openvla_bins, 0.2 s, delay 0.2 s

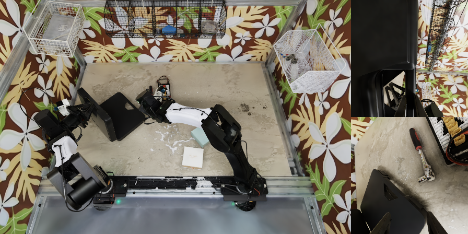R -139 -51 984, -36 -19 91, 79 46 40, 49. L -362 -52 858, 51 -67 54, 9 -58 -81, 12. Camera 928, -2 -49 -87

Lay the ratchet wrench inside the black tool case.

128 117 136 133 143 104 134 128 128 128 128 128 128 0
